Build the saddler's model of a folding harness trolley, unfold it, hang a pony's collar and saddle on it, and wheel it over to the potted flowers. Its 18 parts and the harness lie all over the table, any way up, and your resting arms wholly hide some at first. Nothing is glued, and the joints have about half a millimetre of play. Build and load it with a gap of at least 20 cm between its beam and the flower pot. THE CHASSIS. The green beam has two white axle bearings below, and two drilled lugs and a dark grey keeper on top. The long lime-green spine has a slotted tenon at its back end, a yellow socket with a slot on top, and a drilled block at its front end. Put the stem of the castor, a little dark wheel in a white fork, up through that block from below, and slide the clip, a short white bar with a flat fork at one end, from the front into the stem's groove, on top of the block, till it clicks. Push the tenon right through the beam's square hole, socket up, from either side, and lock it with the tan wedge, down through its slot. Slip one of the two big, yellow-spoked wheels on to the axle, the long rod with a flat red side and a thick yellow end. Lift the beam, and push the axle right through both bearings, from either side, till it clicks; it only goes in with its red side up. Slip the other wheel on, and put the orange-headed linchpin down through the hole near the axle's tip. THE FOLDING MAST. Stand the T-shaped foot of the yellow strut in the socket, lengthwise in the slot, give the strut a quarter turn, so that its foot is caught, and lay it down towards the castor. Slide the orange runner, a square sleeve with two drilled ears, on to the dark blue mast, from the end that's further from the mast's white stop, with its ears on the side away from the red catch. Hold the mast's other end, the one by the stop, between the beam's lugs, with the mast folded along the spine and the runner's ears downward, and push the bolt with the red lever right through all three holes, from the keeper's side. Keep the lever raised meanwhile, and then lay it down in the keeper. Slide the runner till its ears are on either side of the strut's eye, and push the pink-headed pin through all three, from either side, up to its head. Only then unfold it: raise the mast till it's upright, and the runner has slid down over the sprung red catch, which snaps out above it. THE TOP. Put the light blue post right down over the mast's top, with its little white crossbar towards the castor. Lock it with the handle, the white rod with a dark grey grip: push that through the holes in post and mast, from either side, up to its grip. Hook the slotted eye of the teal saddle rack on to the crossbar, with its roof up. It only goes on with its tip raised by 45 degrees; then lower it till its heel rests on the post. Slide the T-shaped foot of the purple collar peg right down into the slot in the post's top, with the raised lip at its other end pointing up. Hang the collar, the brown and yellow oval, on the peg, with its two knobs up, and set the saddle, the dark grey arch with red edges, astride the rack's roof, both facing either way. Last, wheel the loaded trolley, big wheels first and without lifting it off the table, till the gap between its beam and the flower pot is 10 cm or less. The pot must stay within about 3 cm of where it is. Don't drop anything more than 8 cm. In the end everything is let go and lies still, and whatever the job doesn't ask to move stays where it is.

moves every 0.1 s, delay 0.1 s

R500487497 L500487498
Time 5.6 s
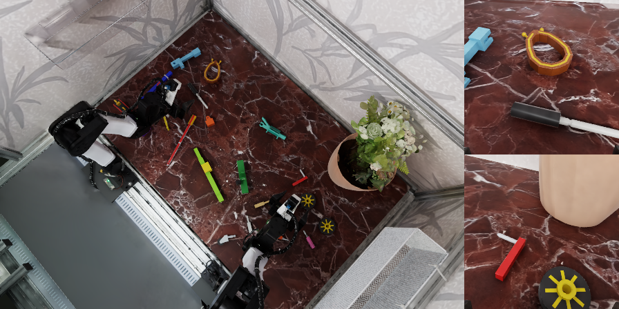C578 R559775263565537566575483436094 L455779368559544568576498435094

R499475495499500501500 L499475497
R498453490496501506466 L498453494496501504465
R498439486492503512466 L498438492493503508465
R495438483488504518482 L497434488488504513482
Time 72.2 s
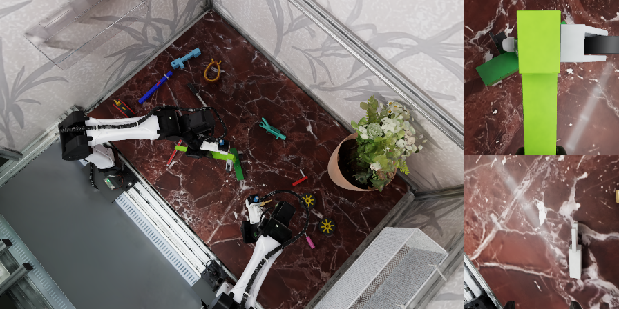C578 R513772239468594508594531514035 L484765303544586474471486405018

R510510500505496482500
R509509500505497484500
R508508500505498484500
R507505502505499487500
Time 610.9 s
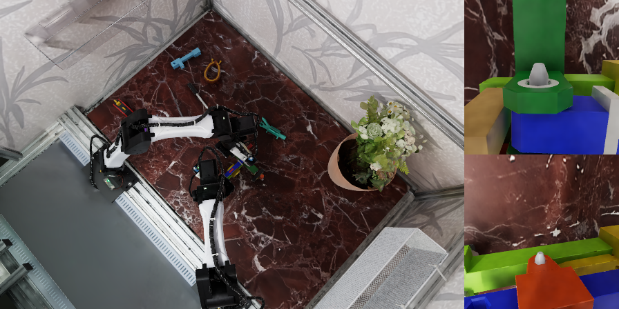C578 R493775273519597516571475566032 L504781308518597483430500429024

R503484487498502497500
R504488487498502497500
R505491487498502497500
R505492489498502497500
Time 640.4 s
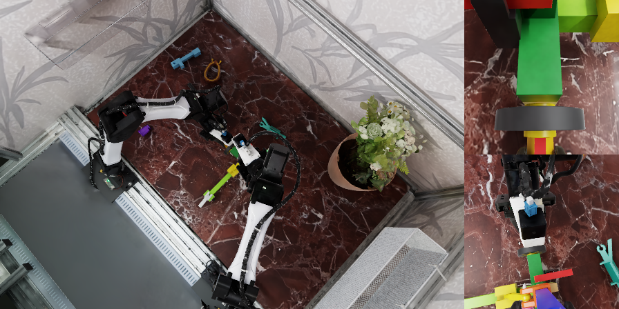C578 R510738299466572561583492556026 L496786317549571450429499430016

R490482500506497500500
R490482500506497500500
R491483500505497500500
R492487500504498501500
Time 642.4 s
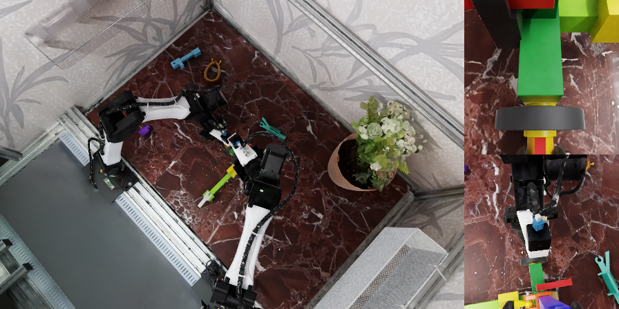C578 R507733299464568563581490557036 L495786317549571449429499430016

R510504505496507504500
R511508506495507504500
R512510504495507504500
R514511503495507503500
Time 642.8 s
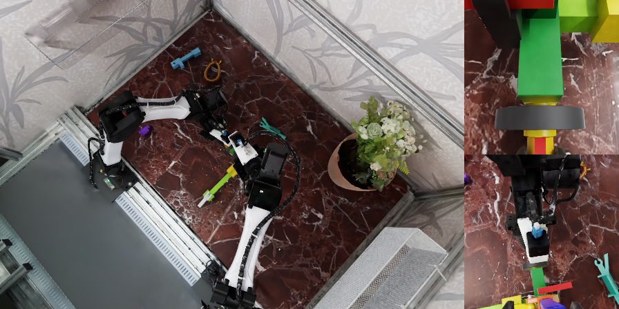C578 R507729299463567565583492555036 L495786317549571450429499430016

R515511500495506502500
R517508497495505501500
R518505495495505501500
R518503494496504500500
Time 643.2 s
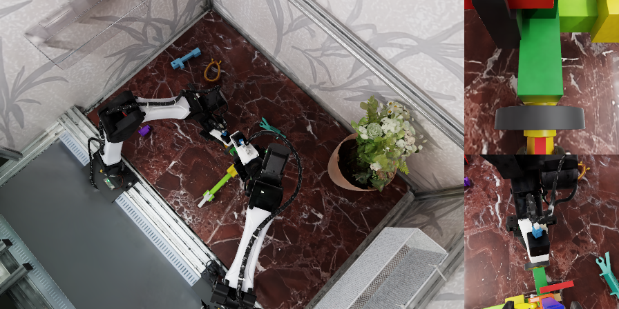C578 R507728299463567565584495554036 L495786317549571450429499430016

R517503493496504500500
R519504491496504499500
R519506494496504498500
R520507497497505497500
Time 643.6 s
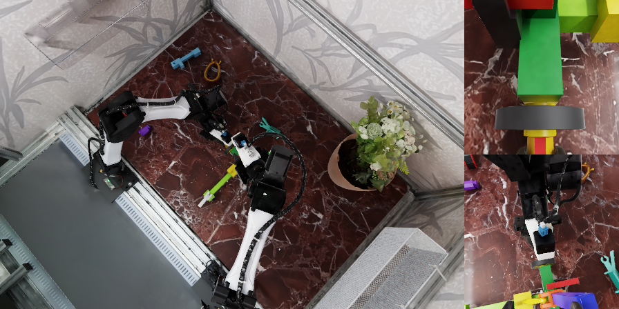C578 R507726296460566563584499555036 L496786317549571450429500430016

R519508500498505496500
R519509501498505496500
R519509502498505495500
R519509502498505495500
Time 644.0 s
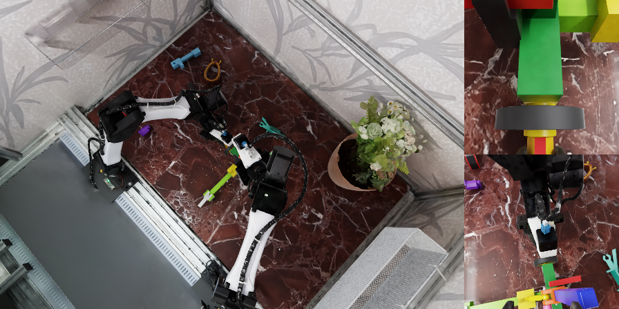C578 R507725295459566563583500555036 L496786317549571450429500430016

R517509502498505496500
R513508503499504496500
R509507503499503497500
R505506503
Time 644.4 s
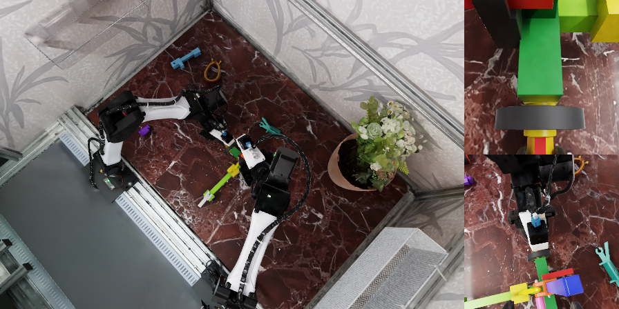C578 R511726295463568563585498552036 L496786317549571450429500430016

R503506503
R502505502
R500505501
R500506500
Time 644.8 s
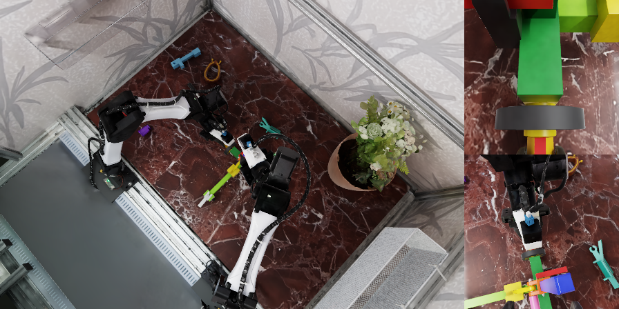C578 R512726296465568564586496551036 L496786317549571450429500430016

R500505500
R499504500
R499502500
hold
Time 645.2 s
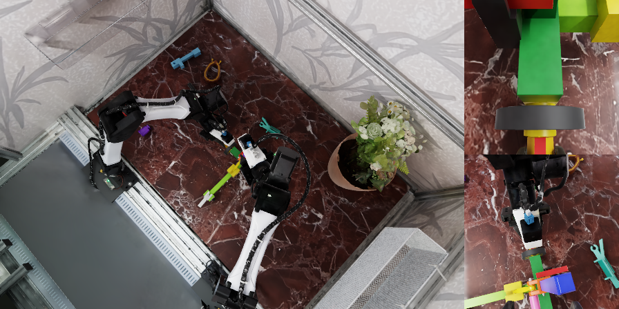C578 R512727296465569564586496551036 L496786317549571450429500430016

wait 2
L500500500500500501521
L500500500500500501521
L500501500499500501518
L498502499
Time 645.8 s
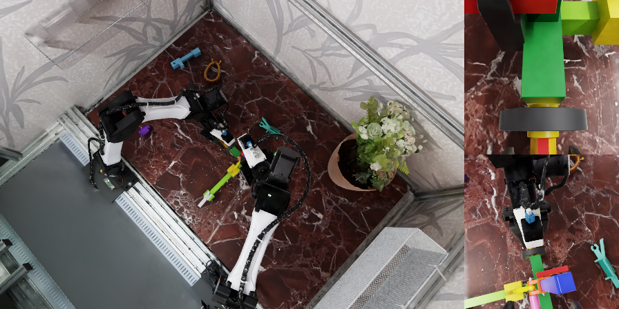C578 R512727296465569564586496551036 L496785318550571450429500430036

L497504499
L497504499
L497504499
L497504499
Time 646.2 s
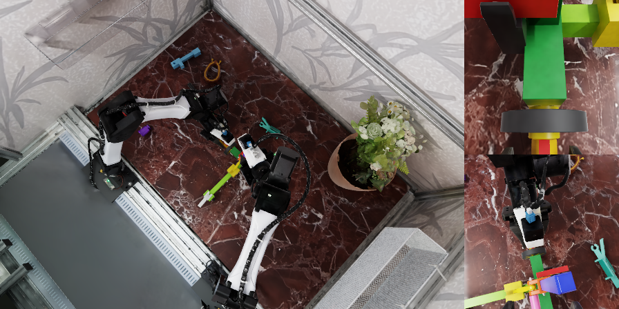C578 R512727296465569564586496551036 L496785317550571450429500430036

L495500502
L493496505499500500500
L492493506
L492489509
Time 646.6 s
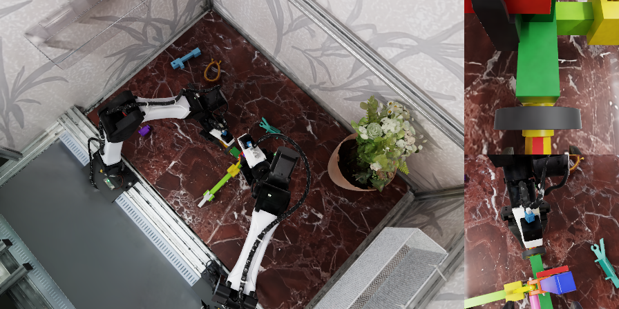C578 R512727296465569564586496551036 L495785317549571449429498430036

L492487509
L492485508
L497484507500498498500
L500484506499496497500
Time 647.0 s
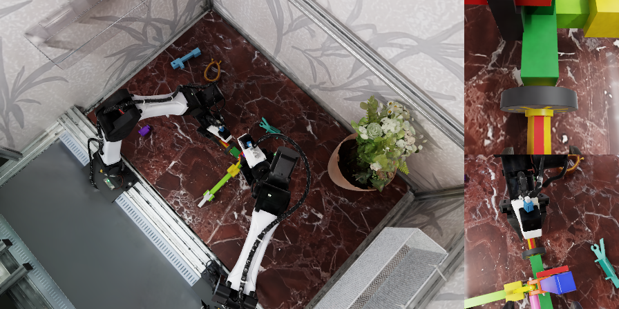C578 R512727296465569564586496551036 L493783320549571449429498429036

L508481510497490495500
L513479515495485494500
L515479526493481493500
L515480533492478492500
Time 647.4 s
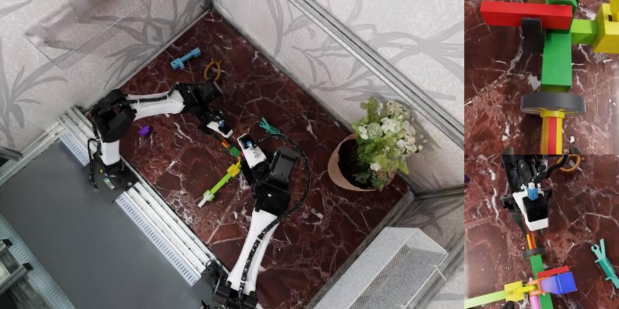C578 R512727296465569564586497551036 L495777322556567451435499424036

L512483541492477492509
L509484545492477492509
L507486536494482493505
L504487537495484494500
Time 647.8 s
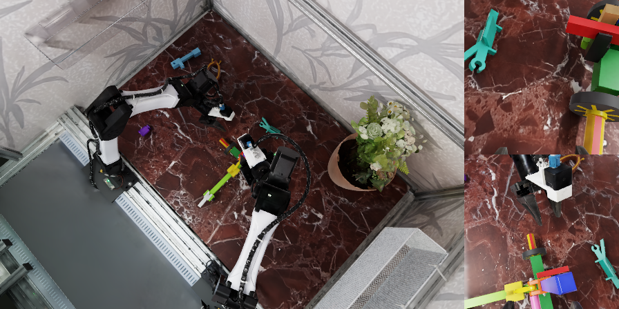C578 R512727296465569564586497551036 L498773335569560460454495412044

L501489538495484494500
L499490541496484495500
L496493546497484495500
L494495546497484496500
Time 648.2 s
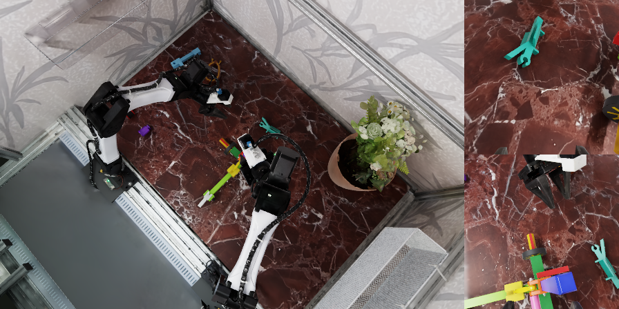C578 R512727296465569564586497551036 L498770346577556469468492406044

L494497548498484496500
L492499549498484497500
L491502550499484497500
L490504551499484498500
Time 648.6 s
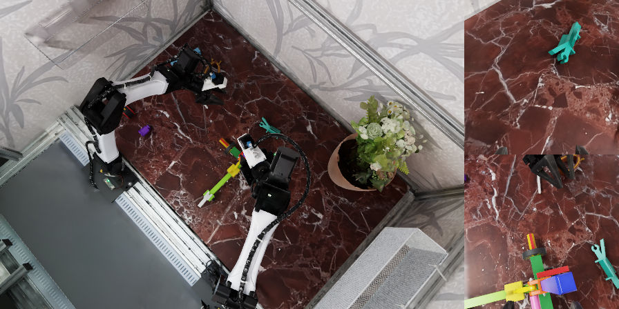C578 R512727296465569564586497551036 L494768359583552480483490402044

L494506538500488499500
L492507538500488500500
L490508541501487501500
L485510549502484502500
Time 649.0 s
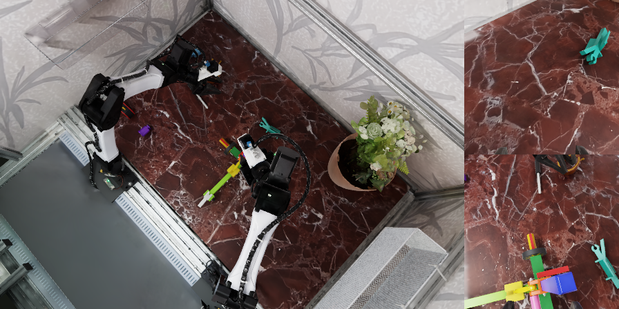C578 R512727296465569564586497551036 L491768369585551488494487401044

L488511541502487502500
L486512541502487503500
L485512542502486503500
L481514548503484504500
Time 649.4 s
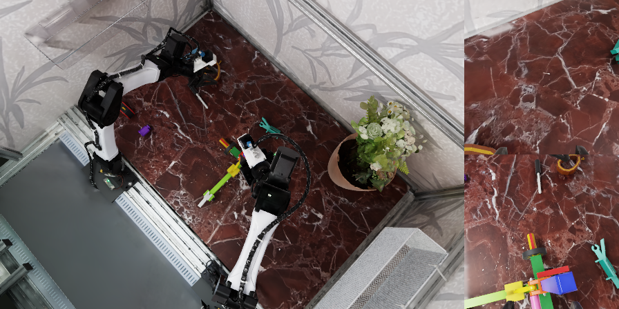C578 R512727296465569564586497551036 L486768380586552497505487401044

L483513539502486504500
L482514539503486505500
L480515540503486505500
L476517546503484506500
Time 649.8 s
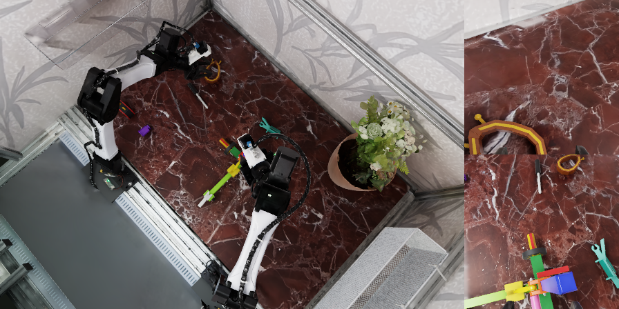C578 R512727296465569564586497551036 L481770390584554507516488402044

L479516538502486505500
L477518537502485507500
L475519536502485508500
L472520540502484509500
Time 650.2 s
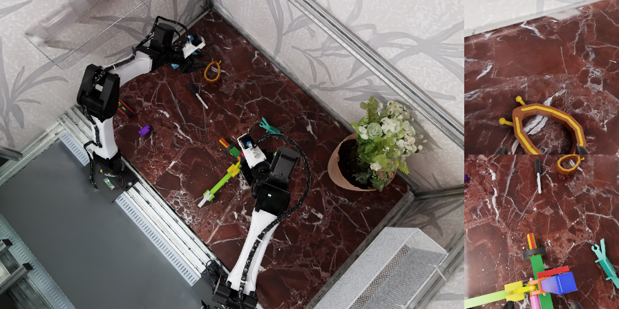C578 R512727296465569564586497551036 L475771399580557518528490404044

L475519534501486508500
L475520529501487508500
L478520523501488509500
L479520522501488509500
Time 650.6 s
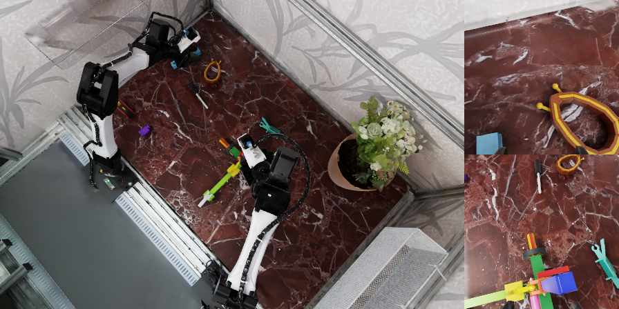C578 R512727296465569564586497551036 L468774407575561527538493408044

L479520521501488508500
L481519520501489507500
L484517518500491506500
L485518515500491506500
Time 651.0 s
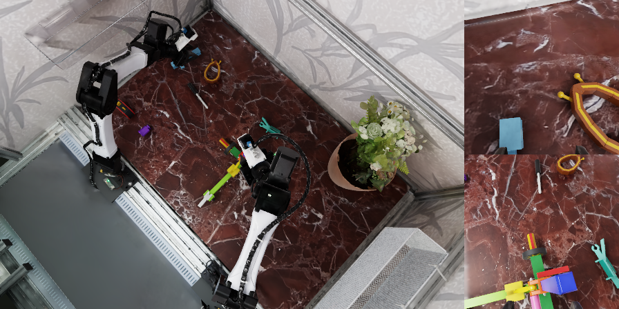C578 R512727296465569564586497551036 L464776410569564532545496411044

L485517514500491507500
L485517513501491507500
L485517512501491507500
L486516511501492506500
